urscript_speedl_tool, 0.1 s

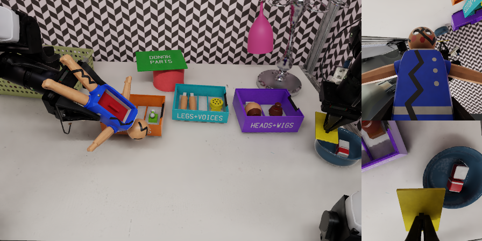R 346 368 430, 0 99 13, 96 4 -29, 5. L -150 314 417, 94 29 -20, 29 -33 90, 60. Camera 480, 2 65 76, 100 -3 0

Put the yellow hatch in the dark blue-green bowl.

speedl(in_tool([0.085, 0.096, 0.068, -0.10, -0.18, 0.39]), a=5) # right
rq_move(255) # right
speedl(in_tool([0.000, 0.000, 0.000, 0.00, 0.00, 0.00]), a=5) # left
rq_move(204) # left
